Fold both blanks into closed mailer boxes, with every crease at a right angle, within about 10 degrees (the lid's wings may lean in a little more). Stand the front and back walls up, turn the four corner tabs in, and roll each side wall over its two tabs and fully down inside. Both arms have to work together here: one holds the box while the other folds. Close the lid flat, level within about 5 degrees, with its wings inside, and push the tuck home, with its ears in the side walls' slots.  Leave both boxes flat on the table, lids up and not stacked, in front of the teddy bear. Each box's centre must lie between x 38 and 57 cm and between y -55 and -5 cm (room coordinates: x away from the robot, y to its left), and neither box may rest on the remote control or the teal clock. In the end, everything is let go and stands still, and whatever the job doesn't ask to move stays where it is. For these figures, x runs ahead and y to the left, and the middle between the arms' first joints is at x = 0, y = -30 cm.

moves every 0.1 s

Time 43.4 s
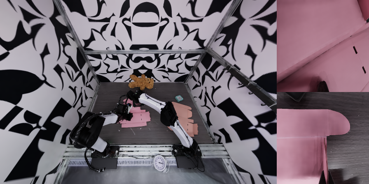C551 R503682360515593533598482504001 L486694335554578530582459460000

R503501501 L493512488494499505500
R502501501 L493512488494499505500
R502501501 L493512488494499505500
R502501501 L493512488494499505500
R502501501 L493512488494499505500
R502501501 L493512488494499505500
R501501501 L493512488494499505500
L493512488494499505500
L493512488494499505500
L493512488494499505500
R501500498 L493512488494499505500
R500500494501500501500 L493512488494499505500
R501500490 L493512488494499505500
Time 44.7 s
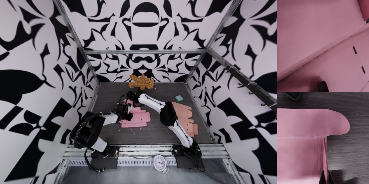C551 R504683360517593533598481503001 L486694335554579529582459460000

R502498487500499500500 L493512489495499505500
R501498486 L493511490495499505500
R501499486497499500500 L493511490495499505500
R502499486496499500500 L493511489495499505500
R502499487495499501500 L494511489495499505500
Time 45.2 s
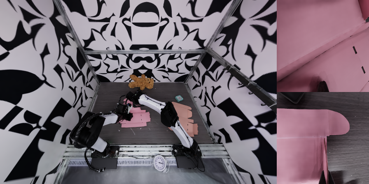C551 R504682360517591537598480502001 L486694335554579529582459460000

R501499487495499501500 L494511489495499504500
R502499487495499501500 L494511489495499504500
R501499487495499501500 L494511489495499504500
R501500488495499500500 L493511489495499505500
R500500491496499500500 L493511490495499505500
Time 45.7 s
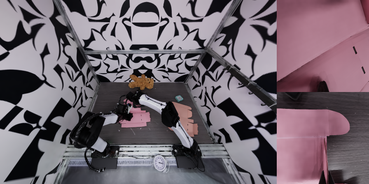C551 R504682358516592536598482502001 L486694335554579529582458460000

R500500493497499500500 L493511490495499505500
R500501495 L493511489495499505500
R499500497 L494511490495499504500
L494511489495499504500
L493511489495499504500
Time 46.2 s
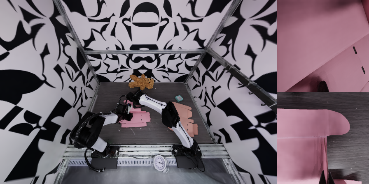C551 R504682356516593533598482503001 L486694335554579529582458460000

L493511490495499505500
L493511490495499505500
L493511490495499505500
L493511490495499505500
R500500501500499499520 L493511490495499505500
R500500501500499499520 L493511490495499505500
R500500502500499500515 L493511490495499504500
R499500505 L494511490495499504500
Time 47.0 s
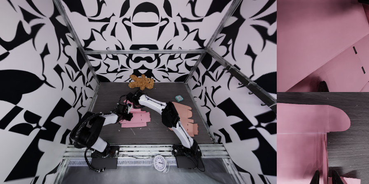C551 R504682355517593532598481504019 L486694335554579529582458460000

R499500506 L494511489495499505500
R499499506 L493511490495499505500
R487486507502499512514 L493511490495499505500
R475473508501498523514 L493511489495499504500
R476459504500497537514 L493511490495499505500
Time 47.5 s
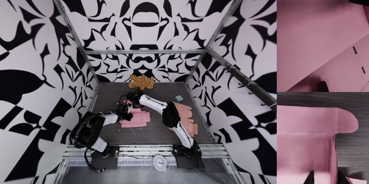C551 R500680355506595532599491506034 L486694335554579529582458460000

R483448501499496547507 L493511490495499505500
R512457486495497546494 L493511490495499505500
R529468476492498543491 L493511489495499505500
R523486461496500535500 L493511490495499504500
R508496453502502530500 L494511490495499504500
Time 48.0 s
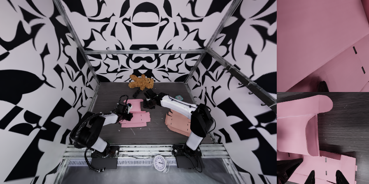C551 R515669344467591525594534501031 L486694335554579529582458460000

R498508439504500524504 L493511489495499505500
R500514429502499519500 L493511490495499505500
R497506456502499515500 L493511490495499505500
R492497484502501512500 L493511489495499505500
R486492506503502510500 L493511490495499505500
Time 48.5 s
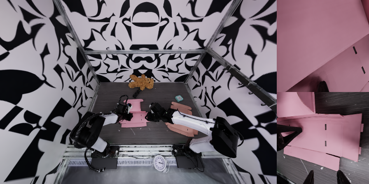C551 R518674322453585524588548504034 L486694335554579529582458460000

R490496507503502506500 L493511490495499505500
R494499504502501504500 L494511489495499504500
R496501503501501503500 L494511489495499504500
R497502502 L493511489495499504500
R499503500 L493511490495499505500
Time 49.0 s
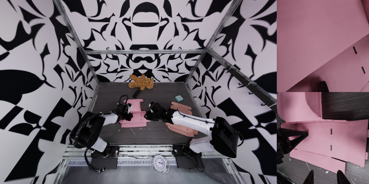C551 R516672324450582527586551504034 L486694335554579529582458460000

R499503499 L493511490495499505500
R500503499 L493511490495499505500
R501503499 L493511490495499505500
R501503499 L493511490495499505500
R501503499 L493511489495499505500
R501502499 L494511490495499504500
L494511489495499504500
L493511489495499505500
L493511490495499505500
L493511490495499505500
L493511489495499505500
L493511489495499505500
R485495497498517515500 L494511490495499504500
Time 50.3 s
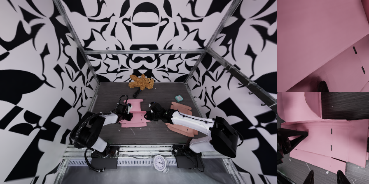C551 R516673324449582527585552503034 L486694335554579529582458460000

R471489494497534529500 L494511489495499504500
R464489483496542536500 L494511489495499504500
R461480481498544540500 L493511490495499505500
R459472483500541542500 L493511490495499505500
R459470482500538543500 L493511490495499505500
